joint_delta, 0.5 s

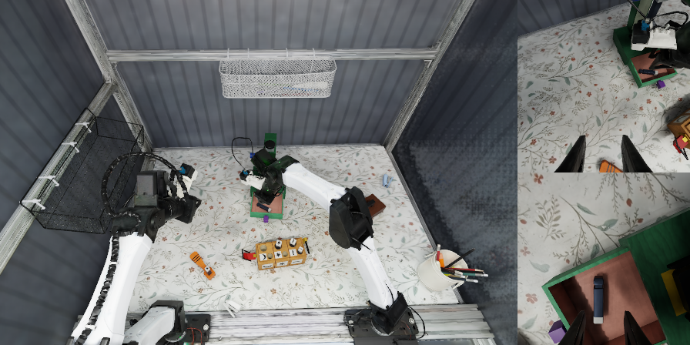R joints 38 136 122 -58 -3 -21, 413 31 75, 19 23 -95, 86 -51 5, 36. L joints -3 61 63 -48 15 16, 295 248 244, 64 -29 -71, -41 -91 0, 31. Camera -122 54 880, 63 -1 -77, -2 -100 -1

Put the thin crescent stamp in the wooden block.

R497512505488475502499 L500500500500500500501
